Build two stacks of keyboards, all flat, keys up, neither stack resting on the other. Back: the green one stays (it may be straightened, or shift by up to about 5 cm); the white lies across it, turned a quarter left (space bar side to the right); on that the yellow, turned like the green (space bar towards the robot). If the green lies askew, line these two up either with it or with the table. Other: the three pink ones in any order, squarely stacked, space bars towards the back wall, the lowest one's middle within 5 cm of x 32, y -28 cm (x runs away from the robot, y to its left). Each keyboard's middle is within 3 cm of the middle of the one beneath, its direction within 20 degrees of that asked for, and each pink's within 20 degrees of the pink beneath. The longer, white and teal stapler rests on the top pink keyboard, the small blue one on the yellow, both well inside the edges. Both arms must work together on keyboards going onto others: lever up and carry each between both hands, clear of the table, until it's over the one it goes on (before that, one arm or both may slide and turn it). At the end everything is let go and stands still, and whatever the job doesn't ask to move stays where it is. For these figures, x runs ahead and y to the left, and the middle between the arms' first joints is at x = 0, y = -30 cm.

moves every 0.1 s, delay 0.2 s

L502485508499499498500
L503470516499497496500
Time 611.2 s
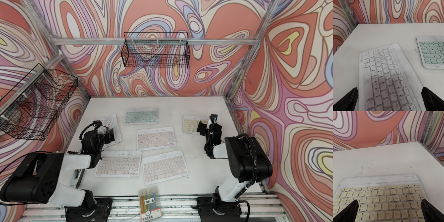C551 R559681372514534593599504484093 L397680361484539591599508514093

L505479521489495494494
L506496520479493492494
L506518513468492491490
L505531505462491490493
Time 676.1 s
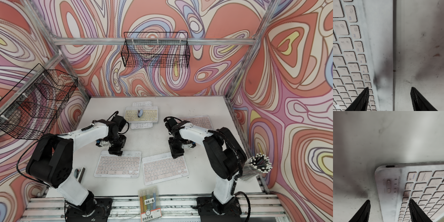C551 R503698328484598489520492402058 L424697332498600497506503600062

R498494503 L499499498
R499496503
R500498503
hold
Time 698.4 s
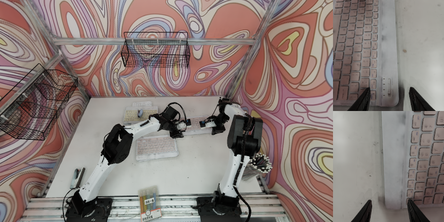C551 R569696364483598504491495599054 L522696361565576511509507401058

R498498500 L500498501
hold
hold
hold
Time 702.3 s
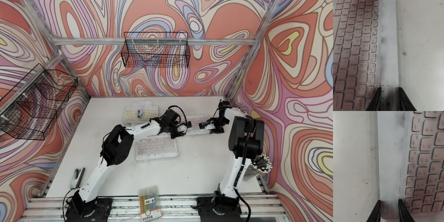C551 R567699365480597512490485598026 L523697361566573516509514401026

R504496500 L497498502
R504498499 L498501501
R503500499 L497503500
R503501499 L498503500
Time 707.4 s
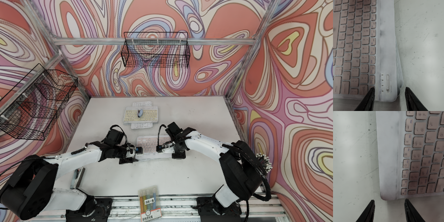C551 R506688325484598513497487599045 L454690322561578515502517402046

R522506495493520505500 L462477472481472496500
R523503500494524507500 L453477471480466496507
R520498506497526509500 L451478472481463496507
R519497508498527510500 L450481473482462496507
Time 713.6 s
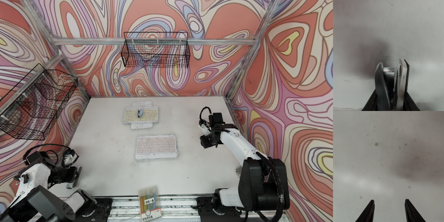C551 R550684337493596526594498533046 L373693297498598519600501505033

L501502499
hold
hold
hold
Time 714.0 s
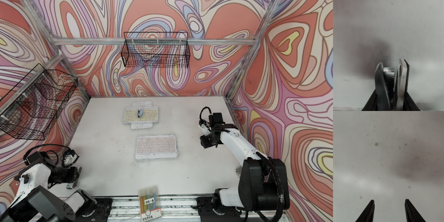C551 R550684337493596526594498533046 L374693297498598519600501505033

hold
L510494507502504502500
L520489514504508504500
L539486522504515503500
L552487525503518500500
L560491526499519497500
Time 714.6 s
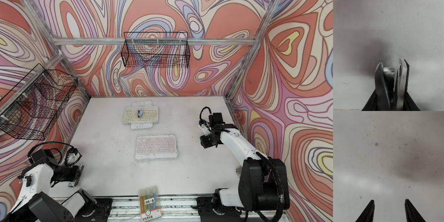C551 R550684337493596526594498533046 L378691300496597522600504497033

L561492527497517497500
L559490529498516498500
L558488532501515500500
L558489533502515500500
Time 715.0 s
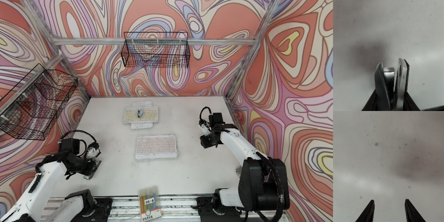C551 R550684337493596526594498533046 L399689307505598520595502467033

L559488536504515500500
L560488538505516499500
L562489539505517499500
L563490538505519499500
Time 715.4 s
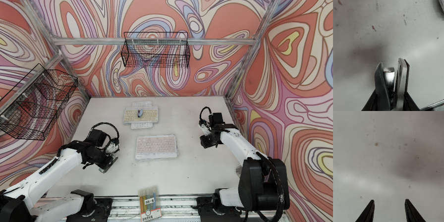C551 R550684337493596526594498533046 L420688313509599514584500445033

L564491538505520499500
L565492536505521498500
L565492535505523498500
L566493534505525498500
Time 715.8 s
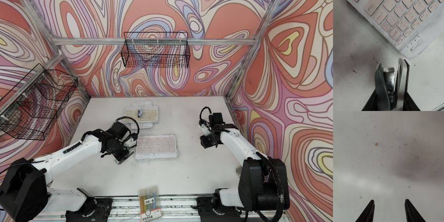C551 R550684337493596526594498533046 L440686322513598512570500428033

L566494533504526498500
L566495530503527499500
L566496527502527499500
L555499520501524500500
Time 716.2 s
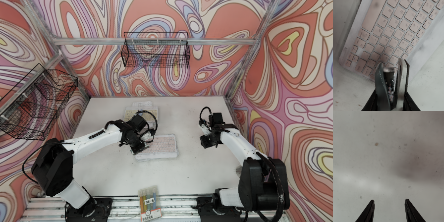C551 R550684337493596526594498533046 L461685333517598512551502414033

L545501514499521500500
L522515502497514501500
L506528494495509503500
L499532491496505502500
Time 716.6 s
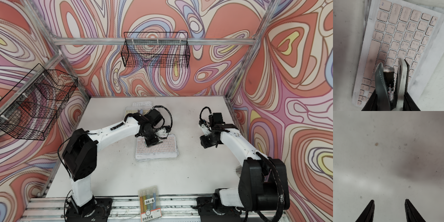C551 R550684337493596526594498533046 L478685341520597511531505405033

L501530494497504501500
L505525499499503499500
L509522503501503498500
L509517503501503497516
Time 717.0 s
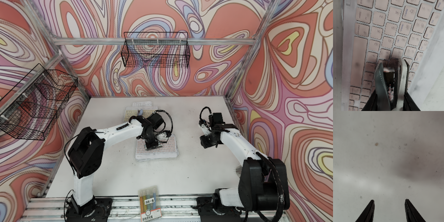C551 R550684337493596526594498533046 L477693338516599506527501404033

L507516501500503498516
L504511499499502500515
L504503499499502500507
L508468503502502497512
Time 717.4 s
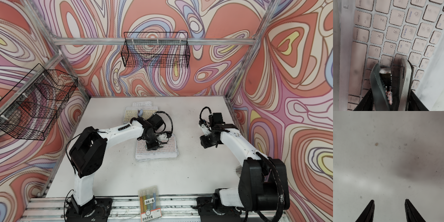C551 R550684337493596526594498533046 L478696338517598507527502404049

L512436507505502494509
L497442502504500495505
L478460493501497497500
L451483483498492501500
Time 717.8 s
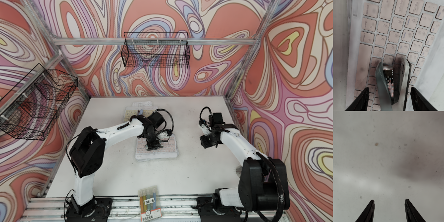C551 R550684337493596526594498533046 L479689340519598509527504404062

L435499482495488503500
L429500486496486503500
L432493490499485501500
L434491492500485501500
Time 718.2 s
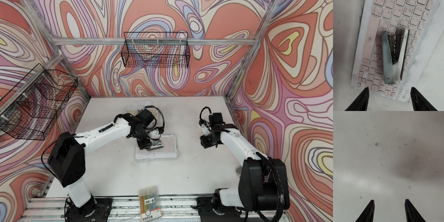C551 R550684337493596526594498533046 L464682336518598509534503406062

L434493491501486501500
L433497491500487502500
L432499489500487502500
L432500489500488503500
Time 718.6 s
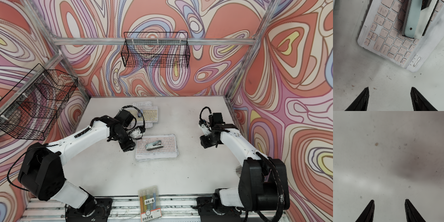C551 R550684337493596526594498533046 L442681333515598512552502415062

L432500488500489503500
L432501488499489504500
L432503487499490504500
L443509487496492503500
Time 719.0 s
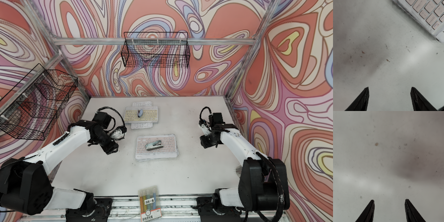C551 R550684337493596526594498533046 L418681331510599514567503426062

L454515487494495502500
L475512492495500501500
L489509495496503501500
L498505497497504501500
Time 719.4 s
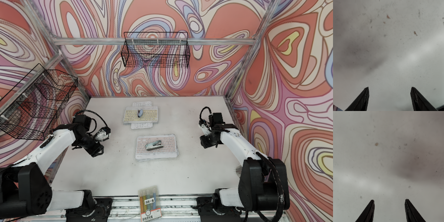C551 R550684337493596526594498533046 L399683327506599512577503436062

L500503498498503501500
L500503498498502500500
L500503498
L500503498
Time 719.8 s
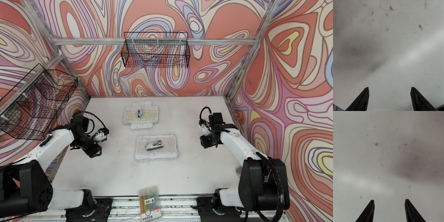C551 R550684337493596526594498533046 L398684327506599511577502436062

L500502499
hold
hold
hold
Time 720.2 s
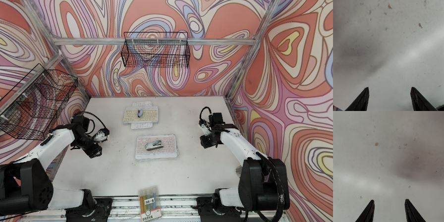C551 R550684337493596526594498533046 L398685327506599509575501434062

hold
hold
hold
hold
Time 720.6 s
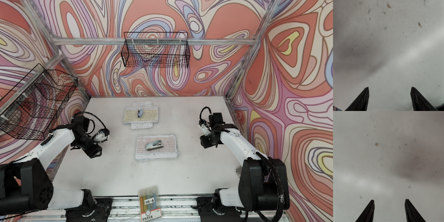C551 R550684337493596526594498533046 L398685326506599509575501434062

hold
hold
hold
hold
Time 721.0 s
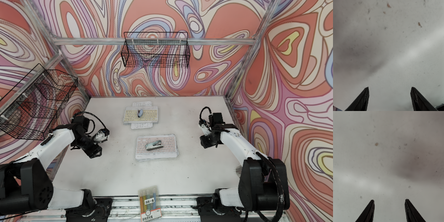C551 R550684337493596526594498533046 L398685326506599509575501434062

hold
hold
hold
hold
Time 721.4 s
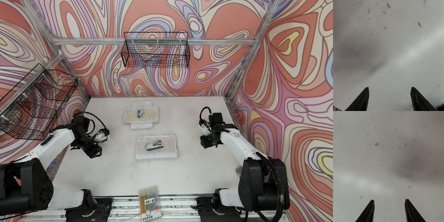C551 R550684337493596526594498533046 L398685326506599509575501434062

done
